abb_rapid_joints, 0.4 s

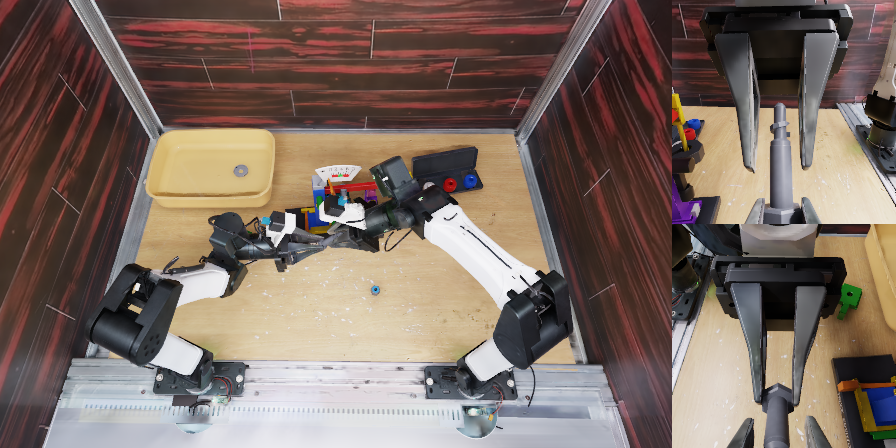R joints 33 90 77 -44 -45 -45, 252 3 229, -6 81 -59, 100 5 -2, 29. L joints -23 87 28 60 64 -2, 248 38 208, 6 -100 0, -100 -6 2, 20. Camera -137 -15 981, 49 2 -87, 2 -100 -1
T_ROB_R: MoveAbsJ [32.6,89.8,77.1,-43.6,-44.9,-45.2], vmax, fine, tool0;
T_ROB_R: g_MoveTo 28.6;
T_ROB_L: MoveAbsJ [-23.3,86.9,27.7,59.9,63.7,-1.6], vmax, fine, tool0;
T_ROB_L: g_MoveTo 20.3;

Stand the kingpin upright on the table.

T_ROB_R: MoveAbsJ [32.6,89.8,77.1,-43.5,-44.9,-45.1], vmax, fine, tool0;
T_ROB_R: g_MoveTo 0.0;
T_ROB_L: MoveAbsJ [-23.1,86.9,27.7,60.0,63.5,-1.6], vmax, fine, tool0;
T_ROB_L: g_MoveTo 0.0;
